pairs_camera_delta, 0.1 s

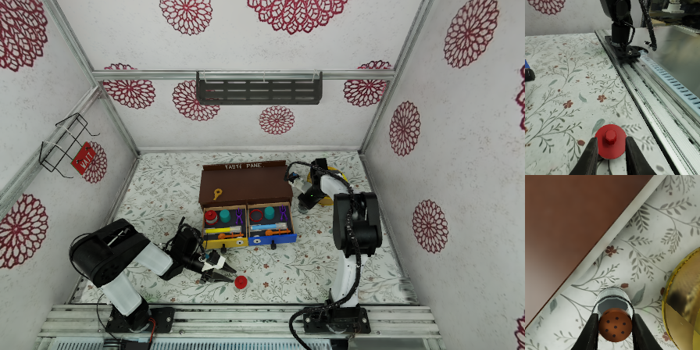R 171 110 998, -22 40 89, 71 -56 43, 28. L -106 335 812, 93 38 4, -27 74 -62, 25. Camera 894, -1 -64 -77

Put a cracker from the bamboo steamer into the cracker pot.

R: position x=+1 y=+7 z=+7 rotation rx=-1.2 ry=+0.2 rz=+0.0 grip=-10 | L: position x=+0 y=+0 z=+0 rotation rx=-0.1 ry=+0.1 rz=+0.0 grip=+1
